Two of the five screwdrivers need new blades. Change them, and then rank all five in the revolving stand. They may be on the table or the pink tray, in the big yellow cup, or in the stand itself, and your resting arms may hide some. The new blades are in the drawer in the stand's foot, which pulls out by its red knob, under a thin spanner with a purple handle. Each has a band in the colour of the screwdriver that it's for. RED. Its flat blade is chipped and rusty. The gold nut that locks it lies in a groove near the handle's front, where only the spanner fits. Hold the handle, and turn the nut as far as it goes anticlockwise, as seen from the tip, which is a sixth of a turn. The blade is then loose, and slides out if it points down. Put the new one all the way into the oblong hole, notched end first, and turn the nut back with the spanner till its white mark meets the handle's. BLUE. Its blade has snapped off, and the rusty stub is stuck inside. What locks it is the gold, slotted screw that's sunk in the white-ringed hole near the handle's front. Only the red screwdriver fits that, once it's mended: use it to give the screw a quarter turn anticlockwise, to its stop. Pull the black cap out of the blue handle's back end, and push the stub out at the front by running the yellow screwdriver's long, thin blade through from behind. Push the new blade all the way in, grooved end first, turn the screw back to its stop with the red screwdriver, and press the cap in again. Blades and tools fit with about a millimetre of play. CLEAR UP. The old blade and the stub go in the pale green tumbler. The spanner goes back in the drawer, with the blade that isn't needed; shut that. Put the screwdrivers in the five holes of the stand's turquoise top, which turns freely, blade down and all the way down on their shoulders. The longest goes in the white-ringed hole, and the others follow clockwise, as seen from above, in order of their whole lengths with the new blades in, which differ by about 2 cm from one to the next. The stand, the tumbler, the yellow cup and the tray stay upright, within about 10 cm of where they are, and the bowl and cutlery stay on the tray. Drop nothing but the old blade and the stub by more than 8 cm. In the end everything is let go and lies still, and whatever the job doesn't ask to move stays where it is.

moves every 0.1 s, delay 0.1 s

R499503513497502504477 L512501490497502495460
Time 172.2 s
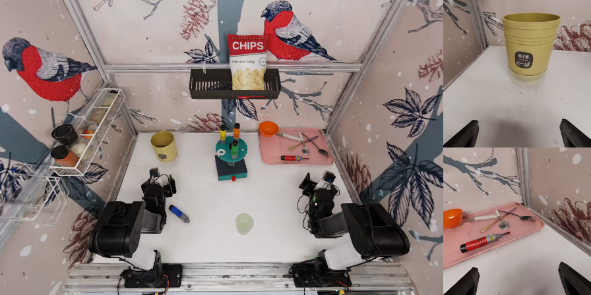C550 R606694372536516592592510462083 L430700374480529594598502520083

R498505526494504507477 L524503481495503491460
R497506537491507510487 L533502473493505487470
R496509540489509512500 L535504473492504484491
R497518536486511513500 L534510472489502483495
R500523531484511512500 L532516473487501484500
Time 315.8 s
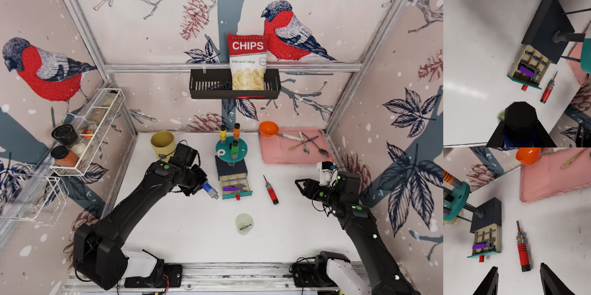C550 R579679356458553574583554508043 L484677353541585534566447553026

R496454480503496519500 L521489509518517499490
R497453479504496519500 L521488509518516499490
R494452477504495519500 L522487510518516498490
R492453475504495519500 L522488510519516498490
R490454475504494518500 L522489510518516499490
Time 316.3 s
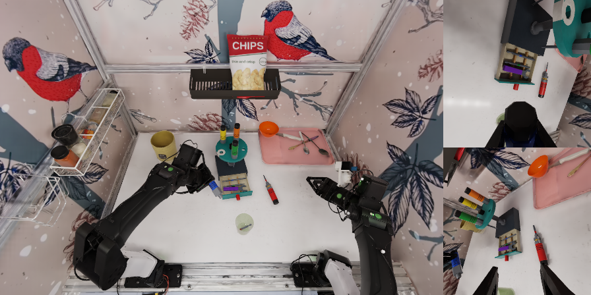C550 R583662348450538578570571510043 L491675356547579539574440531026

R487453474505494518500 L523489509518516499490
R484453473505493517500 L523487510519516499490
R483455473505493517500 L523488510519516499490
R480454473505493516500 L523490510519516499490
R478455472505493516500 L524491509519516499490
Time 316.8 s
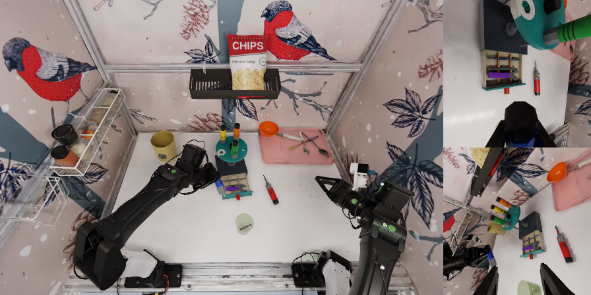C550 R580646339444523580557580517043 L497672357553572544578438508026

R477457473504493515500 L524491509518515499490
R474464485504493513500 L527488509521517500490
R471471498503494511500 L529485510523519500490
R479481504503495508500 L531483510526520500490
R495486510502501505500 L532482509527520500490
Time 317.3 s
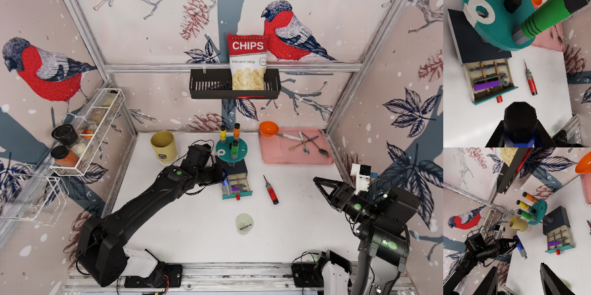C550 R570636332434513574545586525043 L504670359559567546579440485026

R508489512502506503500 L533481509528520499490
R506491508502504501500 L533480508528520499490
R504494506 L532479508529519499490
R502495504 L532478506530519499490
R502496504 L532477505530518499490
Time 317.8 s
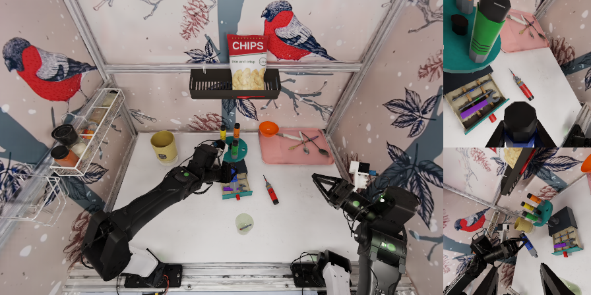C550 R570633334436510576542587524043 L514666362568555548573452452026

R501498503 L532477505530518499490
R501499502 L532476504531517499490
L531475503531517499490
L531473502532517498490
L531471501533517498490
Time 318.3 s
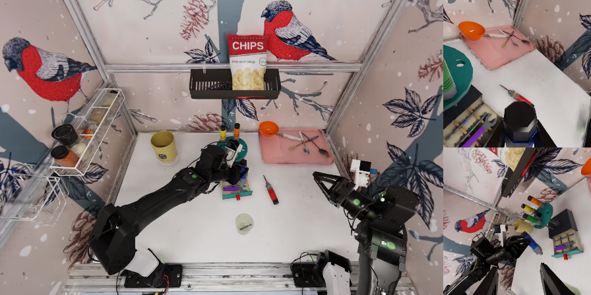C550 R571633334436509577542587525043 L523663362575546548564469430026

L531470500533516497490
L530469499533516497490
L530467498534515496490
L529465498534514496490
L529463497535514495490
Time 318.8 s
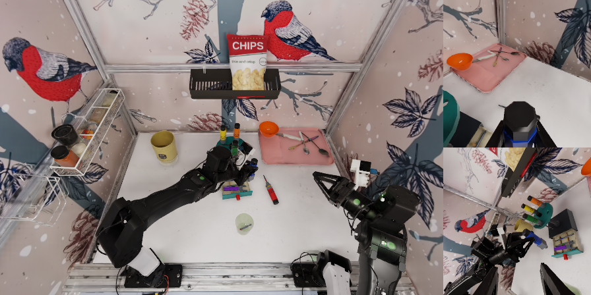C550 R571633334436509577542587525043 L533660362583534545549496413026

L528462496535514495490
L528459496536513494490
L527457495537513494490
L527457493537512493490
L526457492537512493490
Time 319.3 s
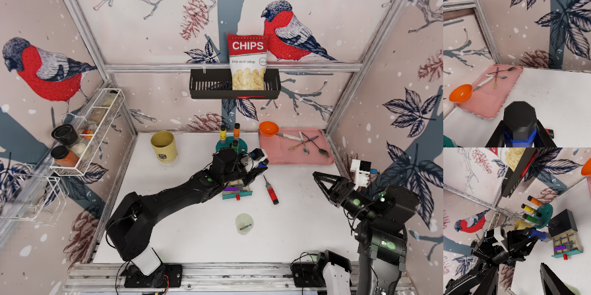C550 R571633334436509577543587525043 L542656362589522541536525410026

L524458491537511493490
L523459491537510492490
L522459490537510492490
L521459489536509492490
L520460488536509491490
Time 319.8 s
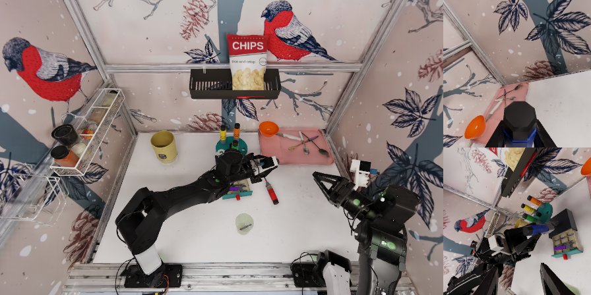C550 R571633334436509577543587525043 L550651360593508535526553419026

L519460487537508491490
L518461486537508491490
L517462485537507491490
L515462484537506490490
L514464484536506489490
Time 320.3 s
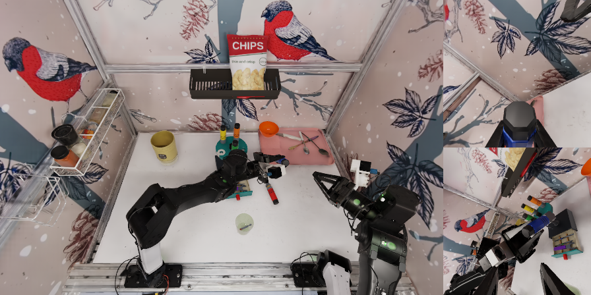C550 R571633334436509577543587525043 L558645358596495527521577440026

L513465484536505489490
L512466484536504489490
L510466483536504488490
L509467482536503488490
L508469482536503488490
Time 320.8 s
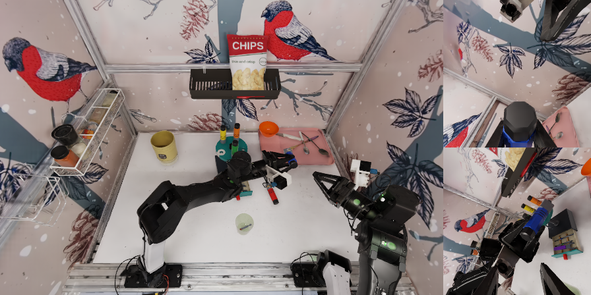C550 R571633334436509577543587525043 L563641355597483519523591464026

L507470481535502488490
L503473484527502489490
L502475484526502489490
L502476485524501489490
L503478486524501490490
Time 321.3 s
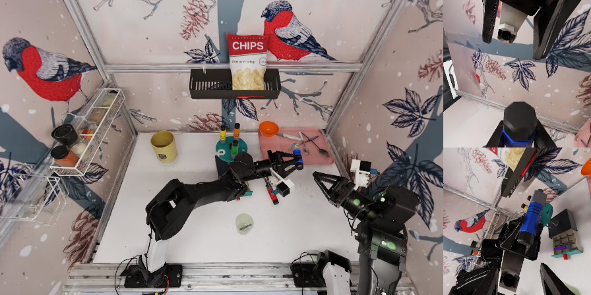C550 R571633334436509577543587525043 L567636352595471508529595494026

L503480485523501490490
L502481485523501491490
L502481486523501491490
L501483487519501491490
L500486489514501492490
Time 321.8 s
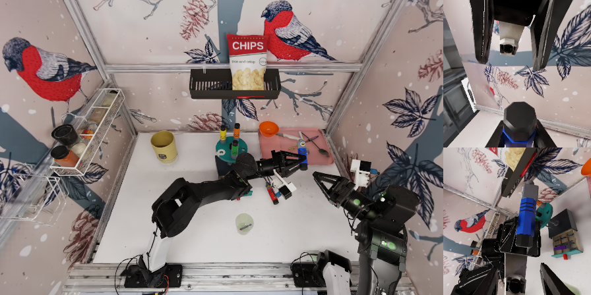C550 R571633334436509577543587525043 L569633350594466500534593513026

L498489490510501494490
L498489491508501495490
L497489492507501495490
L497489493506500495490
L498490494505500495490
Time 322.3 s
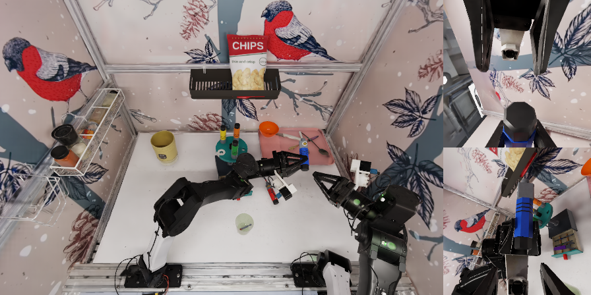C550 R571633334436509577543587525043 L569631348593463498536591518026

L499493496503500497490
L499496498
hold
hold
L500502501
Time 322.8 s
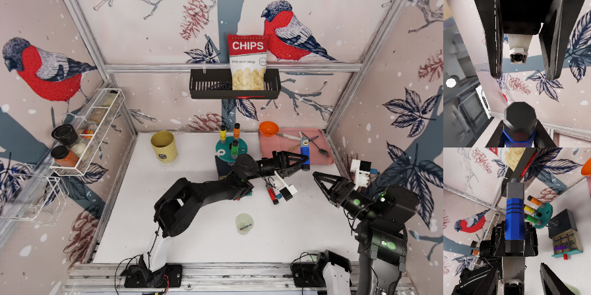C550 R571633334436509577543587525043 L568629347592460496540589521026

L500502501
L500502501
L500502501
L500502501
L500502501
L500502501
L500502501
R495499505 L500502501
R491498510500501500500 L500502501
R490497513 L500502501
R497497513501505500500
R502497514501506501500
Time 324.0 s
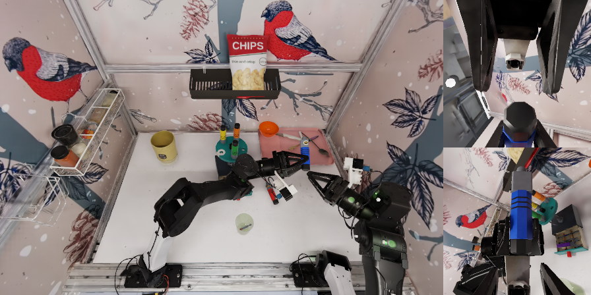C550 R566633336433511574542587525043 L569629347592461496539590521026

R501497512501506501500
R499498512501504501500
R498500512501503500500
R499500511501503500500
R499500509
